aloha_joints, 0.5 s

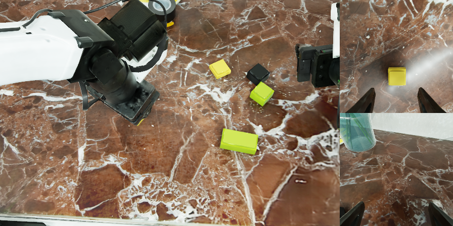R joints 3 89 23 38 -5 -6, 378 -267 74, 87 14 -47, 18 -98 5, 94. L joints -42 94 58 -38 -3 -9, 246 83 55, 21 -14 -97, -56 -83 0, 58. Camera -116 -4 711, 47 3 -88, 5 -100 0
[-0.740, 1.645, 1.013, -0.664, -0.052, -0.162, 0.62, 0.044, 1.545, 0.405, 0.658, -0.085, -0.108, 1.00]

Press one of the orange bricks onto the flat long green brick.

[-0.734, 1.709, 0.988, -0.575, -0.055, -0.167, 0.54, 0.044, 1.545, 0.405, 0.658, -0.085, -0.108, 1.00]
